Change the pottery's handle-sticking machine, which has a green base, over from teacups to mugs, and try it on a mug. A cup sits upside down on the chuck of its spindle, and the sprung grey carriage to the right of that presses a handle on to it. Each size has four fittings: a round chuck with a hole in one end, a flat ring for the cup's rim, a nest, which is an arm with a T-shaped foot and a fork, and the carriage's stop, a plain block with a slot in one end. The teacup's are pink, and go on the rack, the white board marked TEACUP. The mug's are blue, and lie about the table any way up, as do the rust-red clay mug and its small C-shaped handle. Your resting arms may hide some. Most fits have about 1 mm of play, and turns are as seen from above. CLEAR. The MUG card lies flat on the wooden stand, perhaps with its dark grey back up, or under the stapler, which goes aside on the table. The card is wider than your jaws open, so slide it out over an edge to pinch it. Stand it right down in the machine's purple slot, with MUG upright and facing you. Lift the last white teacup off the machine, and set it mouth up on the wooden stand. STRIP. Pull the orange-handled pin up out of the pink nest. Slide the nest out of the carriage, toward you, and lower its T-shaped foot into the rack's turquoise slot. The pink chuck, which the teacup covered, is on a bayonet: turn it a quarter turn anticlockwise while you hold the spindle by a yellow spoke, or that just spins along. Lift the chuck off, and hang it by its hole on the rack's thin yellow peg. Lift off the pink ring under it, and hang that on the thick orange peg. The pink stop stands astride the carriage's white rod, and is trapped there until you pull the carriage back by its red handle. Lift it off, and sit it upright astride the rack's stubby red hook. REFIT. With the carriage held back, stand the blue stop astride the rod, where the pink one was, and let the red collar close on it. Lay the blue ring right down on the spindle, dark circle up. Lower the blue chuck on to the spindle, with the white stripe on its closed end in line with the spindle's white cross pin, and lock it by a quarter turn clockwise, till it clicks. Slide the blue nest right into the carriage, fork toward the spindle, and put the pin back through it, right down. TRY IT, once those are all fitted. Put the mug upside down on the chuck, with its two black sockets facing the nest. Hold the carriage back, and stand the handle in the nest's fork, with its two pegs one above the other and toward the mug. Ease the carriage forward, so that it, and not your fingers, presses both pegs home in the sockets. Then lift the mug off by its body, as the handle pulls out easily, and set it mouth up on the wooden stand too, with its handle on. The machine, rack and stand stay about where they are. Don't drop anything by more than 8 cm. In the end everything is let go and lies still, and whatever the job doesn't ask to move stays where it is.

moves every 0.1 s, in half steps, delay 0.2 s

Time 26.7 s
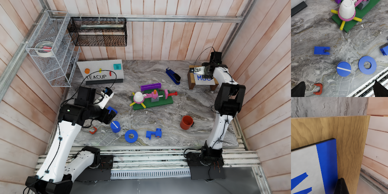C557 R610708438504577564501436577000 L464679347531582548584500445094

R502498484487500502500
R502488489487500502500
R502480496491500501500
R503468505
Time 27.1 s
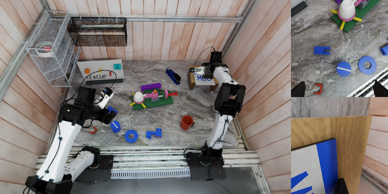C557 R610708436503580560501440580000 L464679347531582548584500445094

R505454516
R506454520507500500500
R507456524512500500500
R507464524513500498500
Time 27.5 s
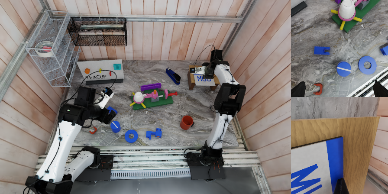C557 R609707434503584554502446584000 L464679347531582548584500445094

R506464527515500497500
R508462531515500497500
R508464531515500497500
R507472524513500498500
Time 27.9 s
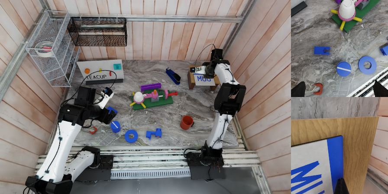C557 R609706434502585553502447585000 L464679347531582548584500445094

R504490514509500499500
R502500506
hold
R499504498
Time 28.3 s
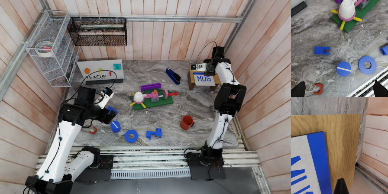C557 R610701437503581558502441581000 L464679347531582548584500445094

R499508496
R498508494
R499506496
hold
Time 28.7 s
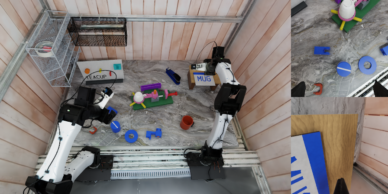C557 R610702438503580559502441580000 L464679347531582548584500445094

R500496500
R500496500
R500496500
hold
hold
R500496500
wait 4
R497480488500498500500
R493462476499498503500
R484424468513494508514
R475384462528492513507
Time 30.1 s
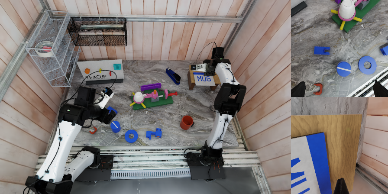C557 R610703437503582558501442582000 L464679347531582548584500445094

R459364453549482523509
R445362453565476529500
R446398447572466537515
R452428445577458540512
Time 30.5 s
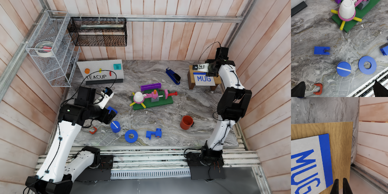C557 R606690428492573568502432573011 L464679347531582548584500445094

R467450445579452539517
R473452444582448534511
R474444443585442523515
R472438435588438514510
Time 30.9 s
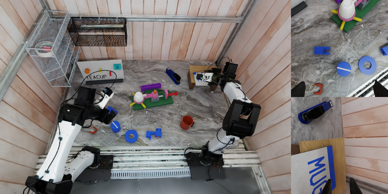C557 R603690417470551581508417555029 L464679347531582548584500445094

R475446430585436502508
R478466423579436493500
R492514436563444490500
R501556447547450488500
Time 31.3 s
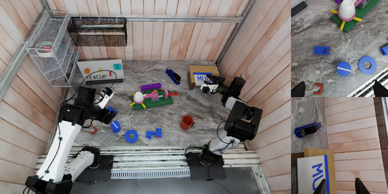C557 R603689406444513582506402520044 L464679347531582548584500445094

R506574472532462491500
R508578490523470492500
R503562505517478493500
R505546516513486494500
